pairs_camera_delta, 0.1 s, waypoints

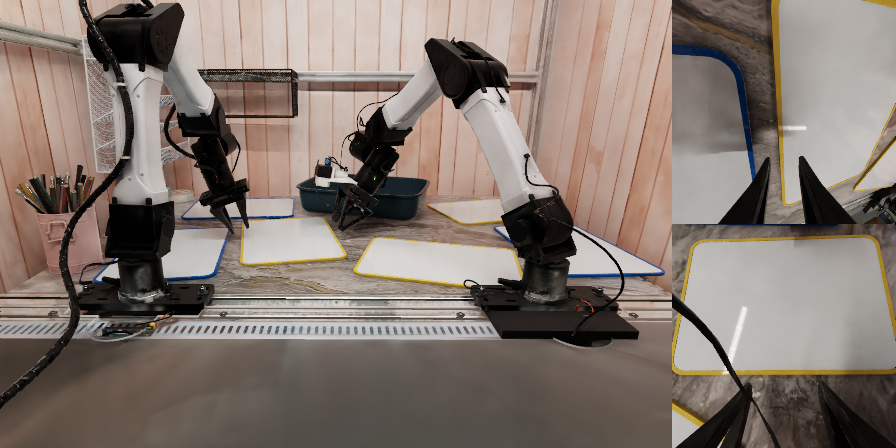R 10 -7 978, -56 82 12, -19 -27 94, 70. L -216 3 938, 29 89 36, 94 -33 7, 31. Camera 314, 0 -96 -29

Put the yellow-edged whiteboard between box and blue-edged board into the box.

R: rotation rx=-0.1 ry=+0.3 rz=-0.6 grip=+1 | L: position x=+1 y=+2 z=-6 rotation rx=-2.2 ry=+0.3 rz=-1.0 grip=-1
